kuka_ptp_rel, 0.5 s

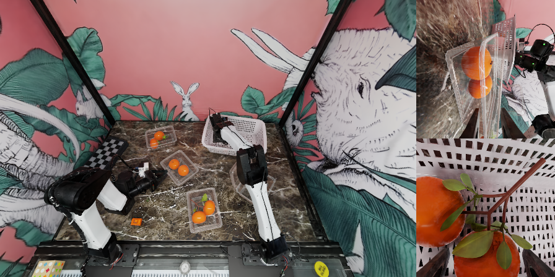R joints 20 145 126 -49 25 23, 564 -180 43, 46 -29 -84, -21 -96 21, 85. L joints -7 109 16 75 40 -78, 323 145 62, 63 -75 -23, 15 -17 97, 26. Camera -52 -59 798, 64 -1 -77, 0 -100 1

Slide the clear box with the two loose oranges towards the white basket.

R: GRIP(85.7)
L: PTP_REL {A1 -0.91, A2 1.27, A3 1.23, A4 0.40, A5 -1.05, A6 -0.67}
L: GRIP(12.1)
